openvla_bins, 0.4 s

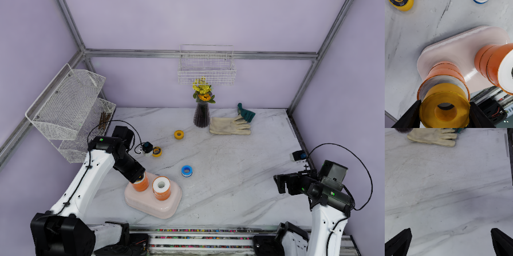R 371 186 748, -11 -7 99, 99 -12 10, 95. L -224 182 774, 13 53 84, 76 48 -43, 54. Camera 880, 0 -65 -76

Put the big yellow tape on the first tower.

128 128 128 128 128 128 255 128 128 128 128 128 128 114
